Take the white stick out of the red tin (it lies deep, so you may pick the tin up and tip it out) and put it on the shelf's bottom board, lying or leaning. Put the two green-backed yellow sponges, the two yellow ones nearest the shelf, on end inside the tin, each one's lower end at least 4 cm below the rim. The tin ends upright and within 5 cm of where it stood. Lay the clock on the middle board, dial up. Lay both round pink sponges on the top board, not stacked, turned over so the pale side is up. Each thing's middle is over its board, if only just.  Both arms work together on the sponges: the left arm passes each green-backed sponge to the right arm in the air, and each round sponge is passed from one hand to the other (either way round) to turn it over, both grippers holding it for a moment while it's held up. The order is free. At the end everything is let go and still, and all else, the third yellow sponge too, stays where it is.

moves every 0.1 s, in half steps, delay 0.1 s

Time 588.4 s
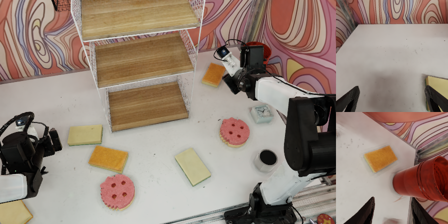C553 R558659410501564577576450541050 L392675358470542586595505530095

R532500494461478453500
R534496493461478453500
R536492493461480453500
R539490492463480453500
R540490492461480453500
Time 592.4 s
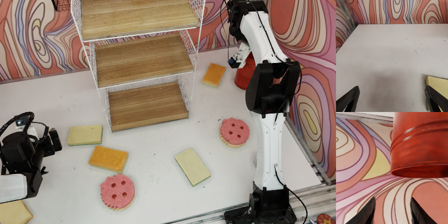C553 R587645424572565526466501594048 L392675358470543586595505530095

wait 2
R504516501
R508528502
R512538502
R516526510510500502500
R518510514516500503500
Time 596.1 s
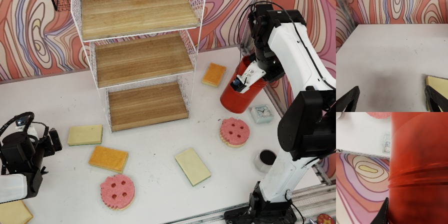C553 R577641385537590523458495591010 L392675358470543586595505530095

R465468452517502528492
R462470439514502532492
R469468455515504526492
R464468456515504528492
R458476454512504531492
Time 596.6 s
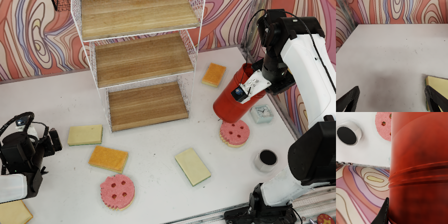C553 R571637369522595524457487589009 L392675358470543586595505530095

R452480445509502535492
R437480448508500540493
R424482451507500542493
R423486465505500542493
R413494478503500542493
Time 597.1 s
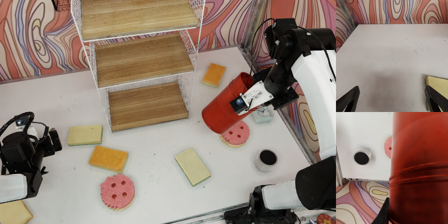C553 R565635357505597523458481589008 L392675358470543586595505530095

R403496486503500544493
R400498491503500544493
R397496495505500546493
R394492500506502548493
R393490504506502548493
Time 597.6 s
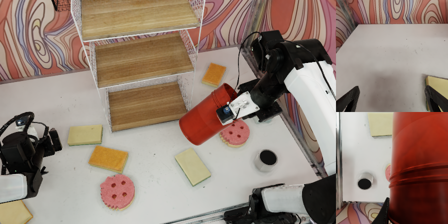C553 R549639348483597516459479589008 L392675358470543586595505530095

R389492505504502550493
R387492505502502549493
R387492505500502549493
R386494507498502547493
R386498507495504544493
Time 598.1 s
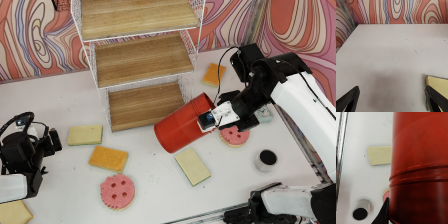C553 R533645343464593508461477589008 L392675358470543586595505530095

R384502506493502543493
R407492513496504538493
R406496517493504535493
R403502516489504534493
R390514509483500533493
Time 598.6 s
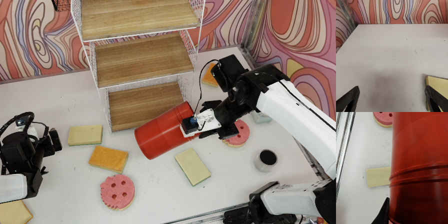C553 R520650340452588500463480591008 L392675358470543586595505530095

R404506510485502532493
R402502510485502532493
R396502509485502534493
R389508505480500535493
R401504506483500533493
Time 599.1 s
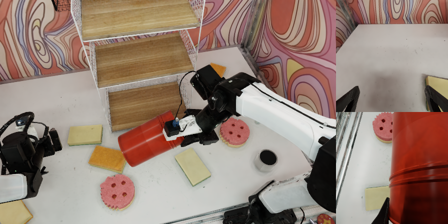C553 R507659338446583487463491593008 L392675358470543586595505530095

R408498509487500532493
R414488509491500533493
R419488507491498531493
R425486507490498529493
R431484508492498527493
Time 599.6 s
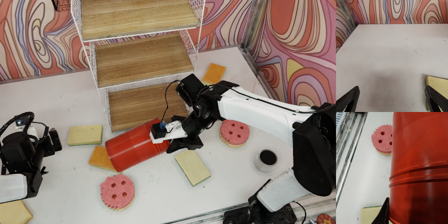C553 R498665336441578478464499593008 L392675358470543586595505530095

R439480508495498525493
R443478506497498524493
R446478505495498523493
R446482503495498523493
R446484503495498522493
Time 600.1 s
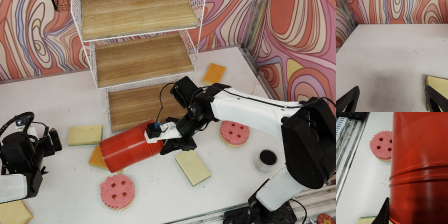C553 R494667336439575475464502593008 L392675358470543586595505530095

R448482503495498522493
R452476506497498522493
R458472507500498520493
R460472508500498520493
R462472506500498518493
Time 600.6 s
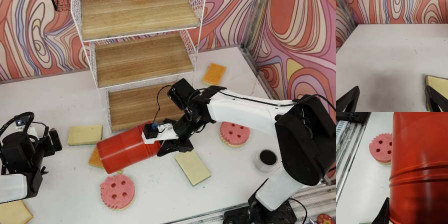C553 R491668335438573473464504593008 L392675358470543586595505530095

R462472506500498518493
R466474507503498517493
R473476511503498515493
R481480512504498511493
R488486510505500507493
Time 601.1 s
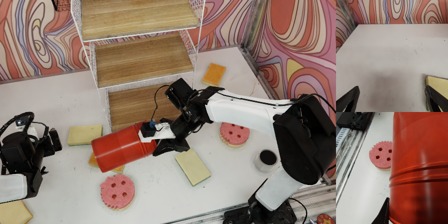C553 R488666335433569472463503593008 L392675358470543586595505530095

R495494505
hold
hold
R504500499
R504502499
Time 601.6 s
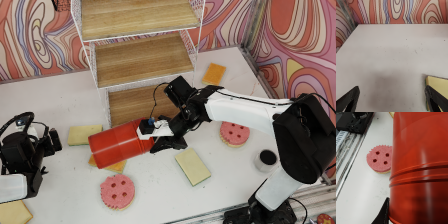C553 R486665336431567472463501593008 L392675358470543586595505530095

R504502499
R504502499
R504502499
R504502499
R504502499
R504502499
R504508501497500505493
R501512504493500515493
R498520508488500528493
R493520515485498542493
R488522518483498550493
R484522517482496556493
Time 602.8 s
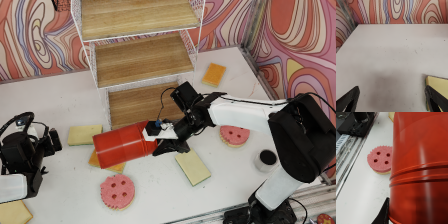C553 R488669336425559470465503594008 L392675358470543586595505530095

R487514514482496557493
R488504516483496562493
R493494515485496560493
R497488514488494559493
R499482512492494549493
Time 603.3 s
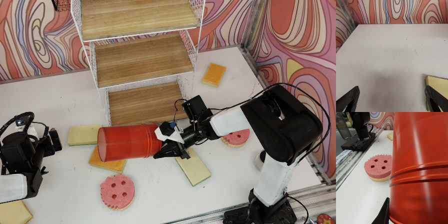C553 R487676338411531466466506594008 L392675358470543586595505530095

R500478510495494542493
R498476510502494529493
R498478508504494521493
R489482504506496511493
R482490496503498505493
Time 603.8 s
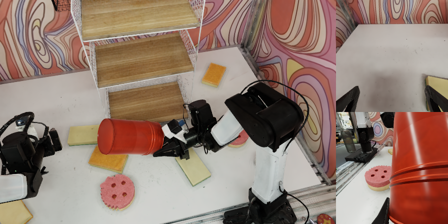C553 R487674339408512464464503593008 L392675358470543586595505530095

R468498489
R454498484500500498493
R446492485504504491493
R442488492505508485493
R447472501511512476493
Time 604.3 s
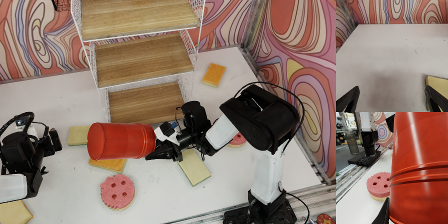C553 R481671334409511459459502591008 L392675358470543586595505530095

R453456509516512471493
R483456515520514461493
R511472515521514451493
R552496517520514443493
R579512515521512439493
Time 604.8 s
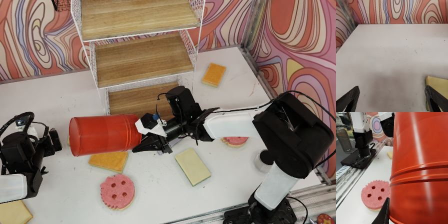C553 R474657334411529465463496593008 L392675358470543586595505530095

R599522515523510439493
R609522517523510441493
R591518513520506453493
R589510513520504455493
R593504515521504457493
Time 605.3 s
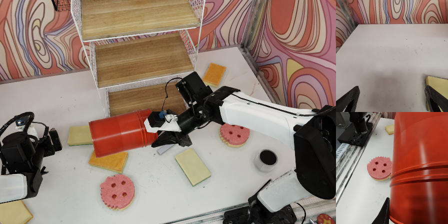C553 R489656337422558477467494594008 L392675358470543586595505530095

R582500517520504463493
R586492518522502464493 L513500499498506500493
R588490517520502461493 L525502497498512502493
R584488518520502465493 L529502496496514501500
R590484519520502465493 L544500495496520501489
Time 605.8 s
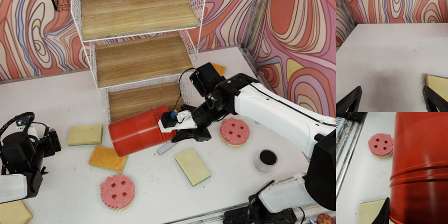C553 R502654339434574486468489594007 L392676358471543585595505530089

R594482518518502463494 L554500495496526501489
R596480520518502463494 L560502494493530503495
R600476521518502463493 L565506491491532502487
R600476519516500463494 L570506490491534502487
R603474518514500462494 L574506489491536502493
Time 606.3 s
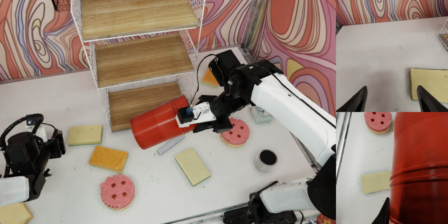C553 R519649345449586500469481593007 L402675358484545588599507515069

R578484508511498470494 L555508489491528502500
R580484507509498469494 L555508489491528502489
R586480508509500467494 L560508488491530502489
R599472517514502464494 L570506490491534502494
R577478512510500471494 L555502491495528503500
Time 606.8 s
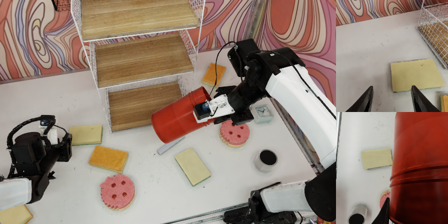C553 R533644349463592510467477592007 L413677357499549587600508497055

R578480508509500469494 L555500493495528503494
R584480509509500467494 L559496494495530503494
R597472516511502466494 L568494496496534501500
R579480513508500471494 L553490499498526502500
R576482516507500469494 L557486502498528502500
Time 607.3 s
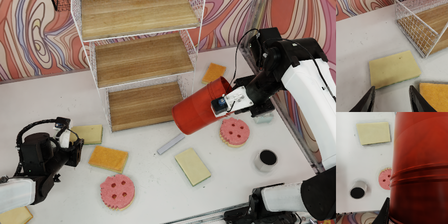C553 R547638353477595520465473590007 L423679355513554583597508479050

R579484525505500464494 L563486501498532502500
R587482533508502463494 L569486500496536501500
R585492551504504460494 L574490497496538501500
R581502562500506459494 L579494494494540501500
R571506568500506461494 L575498493494538501500
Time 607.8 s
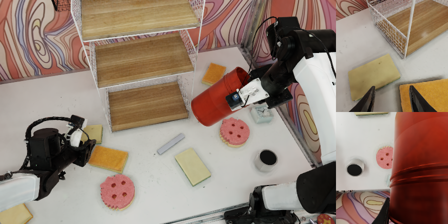C553 R558634358491596527462471588007 L433678355525556579593508464050

R567510580500508461494 L573502493491536502500
R562512585502508462494 L571506492489536502500
R560512592500510459494 L573504491489536502500
R549510570501508467494 L555504491492528500500
R546510571501508467494 L553504489494528501500
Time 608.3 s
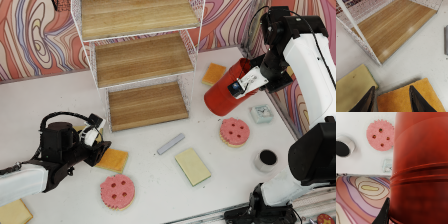C553 R567637374511596527460480589007 L447678354542560568582507443050

R548510573501510465494 L557504490492530500500
R551512588500510461494 L567502492492536500500
R544512573499508467494 L555498493494528501500
R544514571499508467494 L555500491494530501500
R546510571499510465494 L560504488492532500500
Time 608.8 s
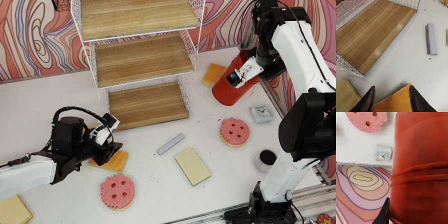C553 R573640387525593527460485590007 L457679353551563558572506431050

R549510586500510461494 L568506488490536500500
R543512568499508465494 L554504487492528500500
R543516566497510465494 L554502485492528500500
R545512567496510462494 L558504486492530500500
R547508577498510461494 L562504487490532500500
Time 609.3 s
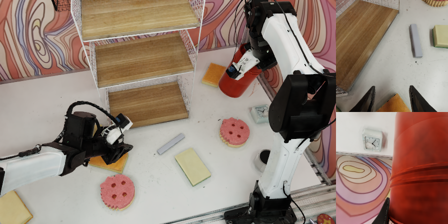C553 R577642399537589526461489591007 L465679352558565548561504421050

R543514558495510464494 L552502486492528500500
R540516541493510466494 L542502484492524500500
R538510533492508468494 L538504485492522500500
R536506532494508470494 L536504485492522498500
R535508528492508472494 L533504487492520498500
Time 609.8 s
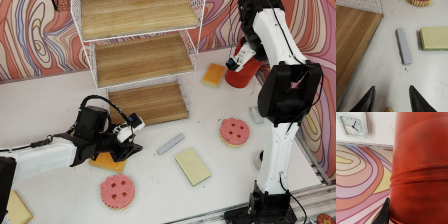C553 R581644413549583527463492592007 L475680351564568537549502413050

R533510519491508474494 L528502485492518498500
R530510511491506476494 L525502489494514499500
R527510506490506478494 L523500488494512499500
R529508508490506478494 L521502488494512499500
R528510512491506476494 L522500490495512497500
